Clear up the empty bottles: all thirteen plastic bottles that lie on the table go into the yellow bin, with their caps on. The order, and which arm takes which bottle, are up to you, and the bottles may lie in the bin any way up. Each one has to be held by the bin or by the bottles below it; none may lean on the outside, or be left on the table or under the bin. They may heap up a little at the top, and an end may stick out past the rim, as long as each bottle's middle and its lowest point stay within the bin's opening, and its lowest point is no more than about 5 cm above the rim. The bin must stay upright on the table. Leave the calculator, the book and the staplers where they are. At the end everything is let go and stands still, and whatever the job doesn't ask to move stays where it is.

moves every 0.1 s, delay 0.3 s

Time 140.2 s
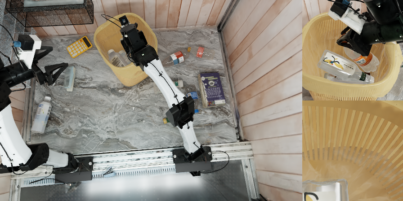C575 R474702387479558579591482537029 L423647331569538562568495427080

R498497500
hold
hold
hold
hold
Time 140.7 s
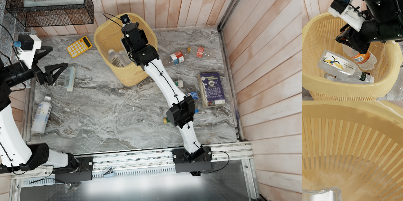C575 R475701389480555581592482535029 L423647331569538562568495427080

R500501499499500500520
R500501499499500500520
R500501499499500500517
hold
hold
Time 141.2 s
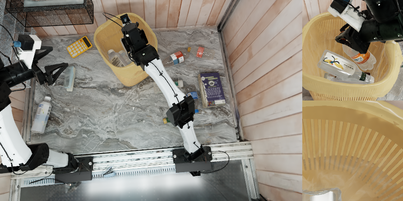C575 R475701389480555581592482535039 L423647331569538562568495427080

hold
R502495490497495497500
R503490480495490495500
R504483469493484493500
R504474461492479493500
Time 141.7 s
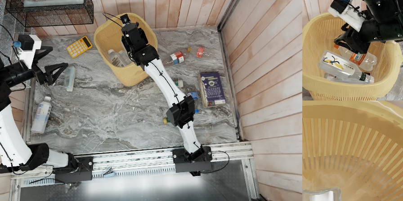C575 R475701388480555581592482535048 L423647331569538562568495427080

R510459457495477496500
R515449457497477498500
R521449456498477500500
R522455457498476500500
R524466457497475499539
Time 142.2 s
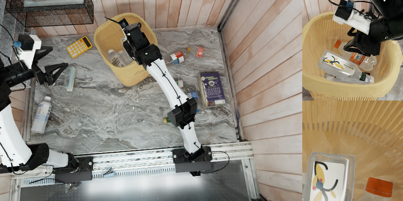C575 R477699378471567569582480554048 L423647331569538562568495427080

R524473457496474499539
R526479457497473499521
R527481456498472499500
R530486458499472498500
R530493460500472498500
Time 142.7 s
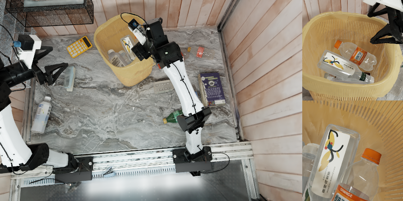C575 R489689368458570557567482572087 L423647331569538562568495427080

R528507465498474497500
R526518468497475496500
R521524472498475496500
R518526474498476496500
R515526475499476497500
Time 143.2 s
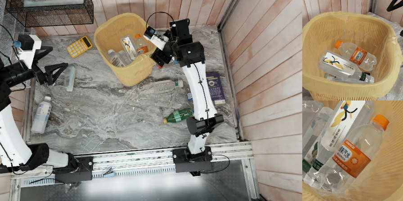C575 R505690360449574543548483586087 L423647331569538562568495427080

R514525477499477498500
R513527478499477498500
R512528479499478498500
R510532480498478498500
R509535481496479499500
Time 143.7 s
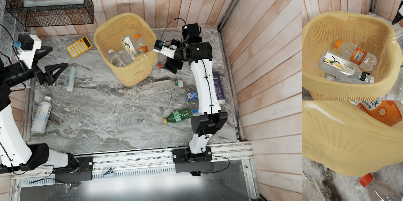C575 R514703356448580529528485595087 L423647331569538562568495427080

R509538482495480499500
R509542483494480499500
R509544483493481499500
R509541484494481500500
R505529485495485501500
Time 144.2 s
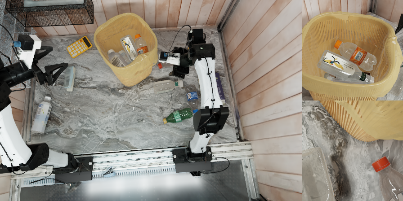C575 R521718352449585515506486599087 L423647331569538562568495427080

R504525485495488501500
R503521485494490501500
R503522486494491501500
R504520487493493501500
R503518486493494501500
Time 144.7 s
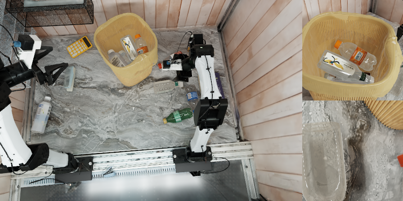C575 R524730350450587505491490599087 L423647331569538562568495427080

R502514487494495501500
R502513486494495501500
R502513487493496501500
R501512487494497501500
R501512487493497501500
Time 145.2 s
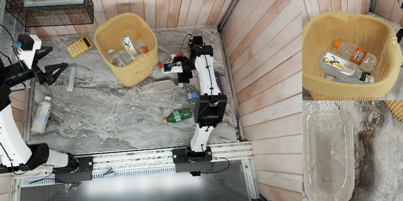C575 R526735349451587500485492599087 L423647331569538562568495427080

R501511486493497502500
R501509487493497502500
R500507487494498502500
R499505487494498502500
R499504487494498502500
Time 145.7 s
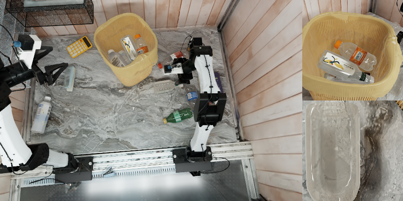C575 R527739349452587497483494598087 L423647331569538562568495427080

R498503488495498502500
R498503488495498502500
R499503488495498502500
R499501490495499502500
R498500494497500502500
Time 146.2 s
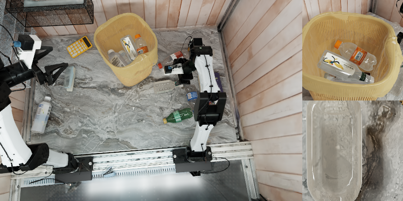C575 R527740348452587496482495598087 L423647331569538562568495427080

R498499496
R497499499
R498498500
R498498501
R499498501
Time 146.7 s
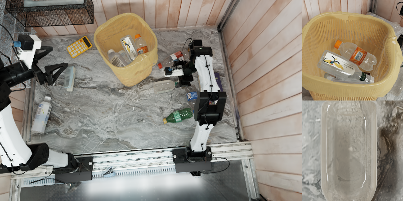C575 R527741346451587491481499598087 L423647331569538562568495427080

hold
hold
R492508502502501495500
R483517504503503490500
R476525507506504487500
R471524512510504486500
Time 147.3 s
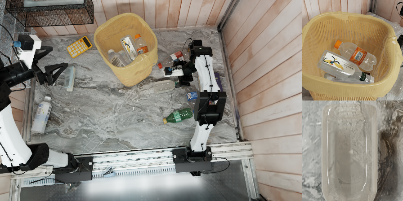C575 R527741346450586491482499598087 L423647331569538562568495427080

R474522513512504489500
R479518514512503492500
R488509515511503494500
R493509514509503496500
R497510511507502497500
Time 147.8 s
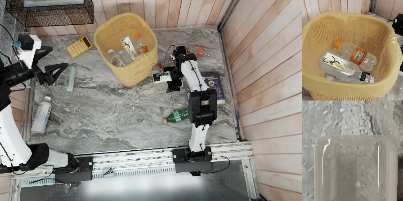C575 R516753342459591489481503598087 L423647331569538562568495427080

R499513506505502497500
R499511505504501497500
R498511505504501497500
R498510505503500497500
R499511504502500497500
